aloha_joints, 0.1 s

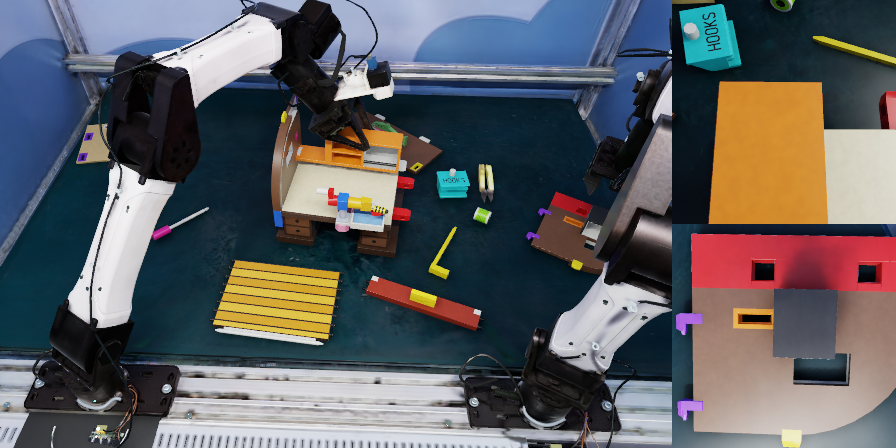R joints -27 80 67 -55 -2 2, 278 -443 145, 31 -13 -94, -48 -88 -3, 57. L joints -30 133 129 -64 39 60, 394 -53 155, -10 -68 -72, -99 14 0, 38. Camera -296 -34 686, 67 3 -74, 4 -100 0
[-0.522, 2.326, 2.250, -1.120, 0.684, 1.052, 0.39, -0.475, 1.404, 1.162, -0.960, -0.030, 0.027, 0.59]

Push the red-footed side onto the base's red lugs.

[-0.522, 2.326, 2.250, -1.120, 0.684, 1.052, 0.00, -0.474, 1.438, 1.188, -0.968, -0.003, 0.035, 0.60]
